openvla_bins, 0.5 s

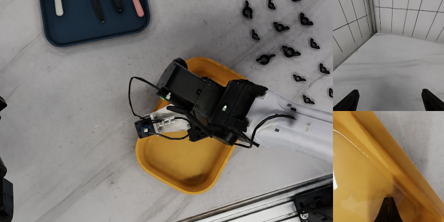R 36 -5 756, -26 -2 97, -30 -95 -10, 3. L -388 -30 689, -56 -70 44, 79 -61 5, 91. Camera 772, -1 -15 -99

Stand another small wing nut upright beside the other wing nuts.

130 123 87 128 129 128 0 128 128 128 128 128 128 255
